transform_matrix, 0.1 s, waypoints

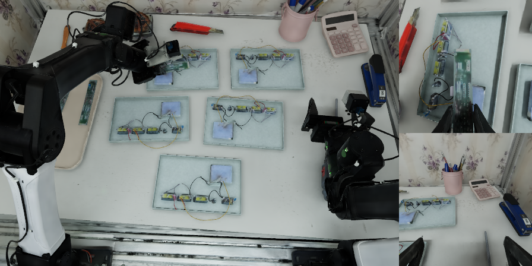R 351 -312 128, 98 -12 -14, -12 -99 2, 95. L 510 116 65, 37 -48 -80, -93 -20 -31, 23. Camera 5 -5 718, 42 1 -91, 0 -100 -1
right matrix: 0.145 -0.117 0.983 0.351 0.003 -0.993 -0.119 -0.312 0.989 0.020 -0.143 0.128; gripper: 0.095
left matrix: 0.014 -0.929 0.369 0.510 -0.854 -0.203 -0.479 0.116 0.520 -0.309 -0.796 0.065; gripper: 0.023

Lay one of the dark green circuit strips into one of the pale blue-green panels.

right matrix: 0.144 -0.117 0.983 0.351 0.003 -0.993 -0.119 -0.312 0.990 0.020 -0.143 0.128
left matrix: -0.145 -0.918 0.370 0.533 -0.835 -0.088 -0.544 0.088 0.532 -0.388 -0.753 0.076; gripper: 0.013
